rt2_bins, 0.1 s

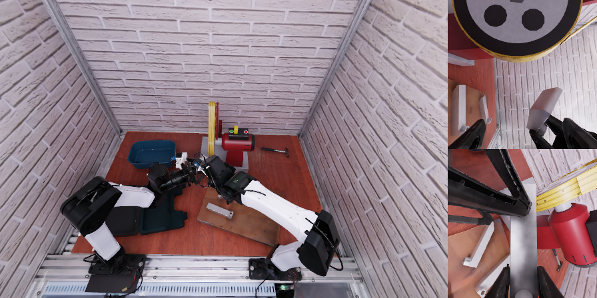R 309 -74 233, 76 11 -64, 61 -47 64, 27. L 337 -7 203, 47 -88 3, -6 0 100, 82. Camera -132 -80 887, 65 -1 -76, 2 -100 3

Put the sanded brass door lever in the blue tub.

0 129 130 127 137 140 128 255 127 129 127 128 128 139 19
